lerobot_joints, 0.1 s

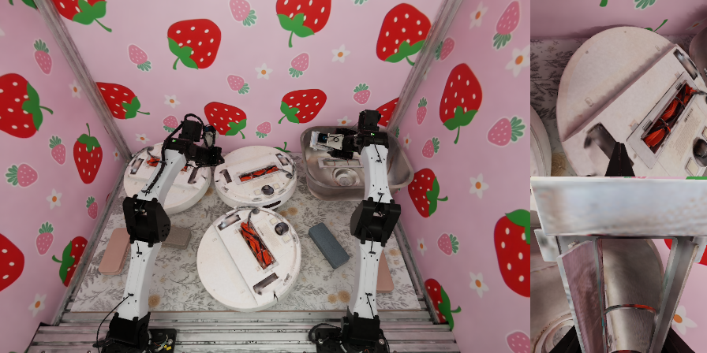R joints -7 143 154 -59 -27 -87, 614 -312 215, 66 38 -65, 74 -16 65, 61. L joints -12 146 149 -56 24 -9, 587 113 153, 45 -52 -73, -30 -86 42, 0. Camera -132 -45 908, 65 -1 -76, -1 -100 1
{"right_j1.pos": -7.0, "right_j2.pos": 142.9, "right_j3.pos": 153.5, "right_j4.pos": -58.6, "right_j5.pos": -27.3, "right_j6.pos": -87.2, "right_grip.pos": 63, "left_j1.pos": -12.2, "left_j2.pos": 145.8, "left_j3.pos": 148.5, "left_j4.pos": -55.6, "left_j5.pos": 24.4, "left_j6.pos": -8.7, "left_grip.pos": 0}

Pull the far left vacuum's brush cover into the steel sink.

{"right_j1.pos": -8.4, "right_j2.pos": 144.0, "right_j3.pos": 151.9, "right_j4.pos": -58.5, "right_j5.pos": -22.8, "right_j6.pos": -91.3, "right_grip.pos": 50, "left_j1.pos": -12.3, "left_j2.pos": 145.7, "left_j3.pos": 148.1, "left_j4.pos": -55.5, "left_j5.pos": 24.6, "left_j6.pos": -8.8, "left_grip.pos": 0}
